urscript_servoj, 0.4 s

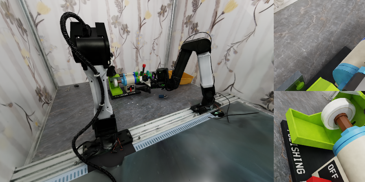R joints 43 110 30 69 -12 -41, 299 29 87, 55 81 -20, 72 -34 61, 33. L joints -5 88 55 -3 35 20, 406 164 169, 58 -64 -50, -73 -68 2, 22. Camera -328 326 430, 80 -37 -48, -42 -91 0
servoj([0.7548, 1.9220, 0.5291, 1.1992, -0.2061, -0.7097]) # right
rq_move(167) # right
servoj([-0.0957, 1.5416, 0.9562, -0.0496, 0.6164, 0.3561]) # left
rq_move(196) # left

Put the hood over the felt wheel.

rq_move(164) # right
servoj([-0.0992, 1.5403, 0.9858, -0.0453, 0.5813, 0.3536]) # left
rq_move(255) # left
